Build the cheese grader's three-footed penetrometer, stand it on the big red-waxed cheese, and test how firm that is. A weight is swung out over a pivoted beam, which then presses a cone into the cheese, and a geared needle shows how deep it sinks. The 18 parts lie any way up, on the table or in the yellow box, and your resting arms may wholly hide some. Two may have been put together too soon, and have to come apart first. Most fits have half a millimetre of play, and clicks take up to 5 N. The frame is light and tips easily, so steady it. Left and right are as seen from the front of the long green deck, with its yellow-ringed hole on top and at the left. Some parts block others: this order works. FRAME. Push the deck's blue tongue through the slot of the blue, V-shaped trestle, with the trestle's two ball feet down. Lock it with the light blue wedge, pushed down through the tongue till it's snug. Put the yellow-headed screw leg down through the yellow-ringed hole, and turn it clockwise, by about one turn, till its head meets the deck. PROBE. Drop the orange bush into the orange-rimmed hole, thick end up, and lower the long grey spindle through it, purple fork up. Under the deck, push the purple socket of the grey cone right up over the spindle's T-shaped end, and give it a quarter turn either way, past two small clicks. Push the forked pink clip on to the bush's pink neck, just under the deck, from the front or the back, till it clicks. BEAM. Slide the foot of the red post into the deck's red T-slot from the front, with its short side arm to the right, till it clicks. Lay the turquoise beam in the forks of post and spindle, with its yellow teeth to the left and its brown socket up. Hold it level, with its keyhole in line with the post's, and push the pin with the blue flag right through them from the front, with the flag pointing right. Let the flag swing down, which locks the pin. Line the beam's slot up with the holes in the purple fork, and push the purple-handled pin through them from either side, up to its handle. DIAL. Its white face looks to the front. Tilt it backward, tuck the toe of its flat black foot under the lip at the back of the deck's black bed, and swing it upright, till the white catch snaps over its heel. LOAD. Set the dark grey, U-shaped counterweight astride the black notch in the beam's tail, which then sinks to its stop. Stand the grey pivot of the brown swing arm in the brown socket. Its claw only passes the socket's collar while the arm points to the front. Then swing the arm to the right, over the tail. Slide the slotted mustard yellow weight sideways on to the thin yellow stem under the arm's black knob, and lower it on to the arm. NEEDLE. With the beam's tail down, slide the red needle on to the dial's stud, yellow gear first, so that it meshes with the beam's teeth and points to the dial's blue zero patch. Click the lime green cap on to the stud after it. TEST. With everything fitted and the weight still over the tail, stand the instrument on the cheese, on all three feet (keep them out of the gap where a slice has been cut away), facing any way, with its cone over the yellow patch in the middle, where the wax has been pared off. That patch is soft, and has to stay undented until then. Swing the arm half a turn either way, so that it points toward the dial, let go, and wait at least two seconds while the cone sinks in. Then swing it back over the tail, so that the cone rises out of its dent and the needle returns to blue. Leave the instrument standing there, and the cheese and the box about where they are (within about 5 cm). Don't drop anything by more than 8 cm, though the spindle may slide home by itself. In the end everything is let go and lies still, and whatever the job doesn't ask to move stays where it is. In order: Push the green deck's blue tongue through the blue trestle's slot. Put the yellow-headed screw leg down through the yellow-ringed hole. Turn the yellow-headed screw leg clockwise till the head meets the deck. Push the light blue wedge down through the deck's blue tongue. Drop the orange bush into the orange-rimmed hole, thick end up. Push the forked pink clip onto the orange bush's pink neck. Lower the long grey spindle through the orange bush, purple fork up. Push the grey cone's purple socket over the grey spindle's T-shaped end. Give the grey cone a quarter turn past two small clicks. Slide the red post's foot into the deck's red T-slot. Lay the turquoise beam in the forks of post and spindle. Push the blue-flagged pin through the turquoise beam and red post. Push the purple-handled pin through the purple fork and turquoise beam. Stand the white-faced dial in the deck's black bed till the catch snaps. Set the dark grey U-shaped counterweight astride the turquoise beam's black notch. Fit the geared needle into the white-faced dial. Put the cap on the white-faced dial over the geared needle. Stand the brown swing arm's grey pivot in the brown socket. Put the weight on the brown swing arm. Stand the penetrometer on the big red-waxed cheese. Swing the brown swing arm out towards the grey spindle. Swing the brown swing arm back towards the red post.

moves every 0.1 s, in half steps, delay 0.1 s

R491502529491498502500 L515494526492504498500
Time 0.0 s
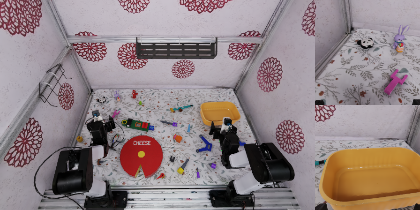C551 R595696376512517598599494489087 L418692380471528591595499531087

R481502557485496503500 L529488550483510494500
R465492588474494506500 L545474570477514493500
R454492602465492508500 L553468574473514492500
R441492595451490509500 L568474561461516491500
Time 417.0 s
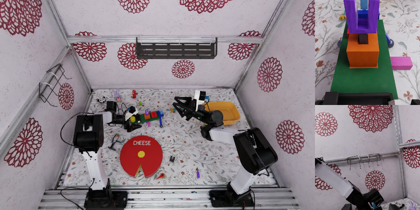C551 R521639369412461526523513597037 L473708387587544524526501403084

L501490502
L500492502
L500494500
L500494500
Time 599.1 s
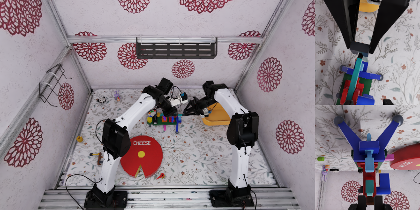C551 R542686387426567496504498400025 L527678379555582516527501404029

R498514500
R498518500
R496522499
R496522499
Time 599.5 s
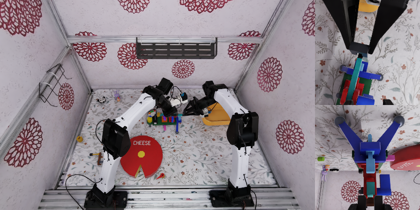C551 R542687387426567496504499400025 L527678379555582516527501404029

R496524499
R496524499
R499520498
R498516500
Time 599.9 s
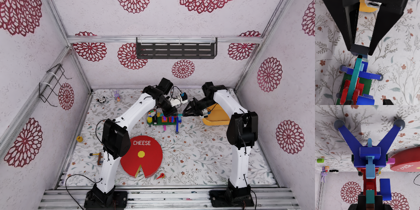C551 R542689387426567496504499400025 L527678379555582516527501404029

R498512500
R498510500
R499510498
R499512498
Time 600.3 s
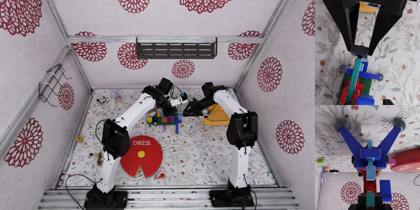C551 R542689387426567496504499400025 L527678379555582516527501404029

R499510498
R498504500
hold
hold
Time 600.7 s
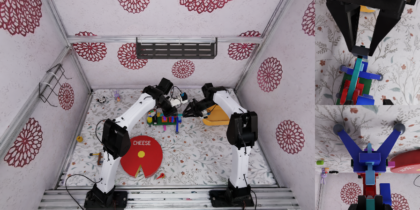C551 R542691387426567496504499400025 L527678379555582516527501404029

hold
hold
R499506498
R498512500
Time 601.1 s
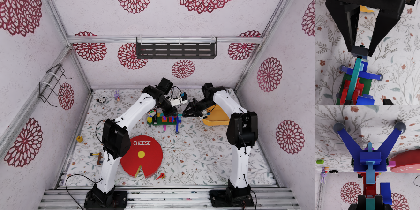C551 R542690387425566496504499400025 L527678379555582516527501404029

R498516500
R498514501
R498510501
R498506501
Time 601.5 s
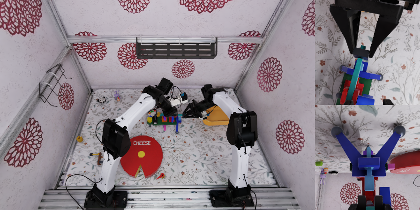C551 R541693387425566496504499400025 L527678379555582516527501404029

hold
hold
hold
hold
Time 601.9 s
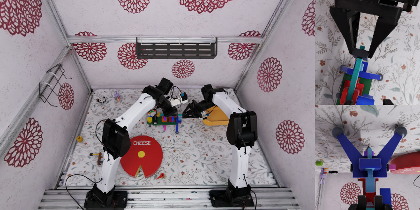C551 R541693387425566496504499400025 L527678379555582516527501404029

R500502500498502500526
R500502500498502500526
R500502500498500500518
hold
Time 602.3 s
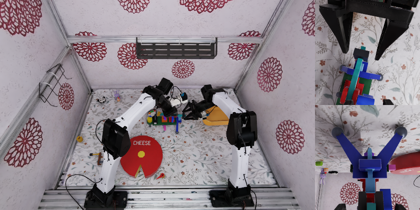C551 R541693387425566496505499400049 L527678379555582516527501404029

hold
hold
R502496500
R502494500
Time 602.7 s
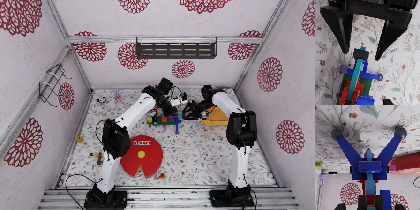C551 R541694387425566496505499400049 L527678379555582516527501404029

R502494500
R502496500
R502498500
hold
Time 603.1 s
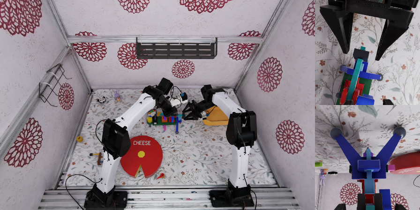C551 R541693387425566495504498400049 L527678379555582516527501404029

hold
R508494502 L492466500499502498540
R514488501 L486432499497506495540
R526476502 L448412504494516480534
R536468502 L408412505491526467514
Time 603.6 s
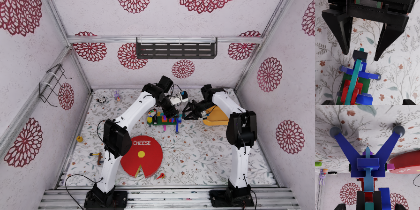C551 R541692386425566495505498400049 L527672380557581515525500403071

R549464503 L370472501488532454507
R551464500 L361506499495534443500
R551476465502492499500 L383538489507532434500
R553486430507484497500 L412536498526530424500
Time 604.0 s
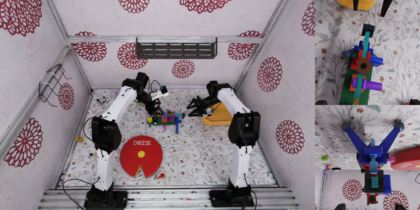C551 R548686388425566497504500400049 L504675383572570501518482403081

R549494386524464495500 L435542507542520426500
R547482361543446493500 L445548516552512428500
R533476360561428492500 L461552518550508442500
R522484370570416490500 L470548524550508454500
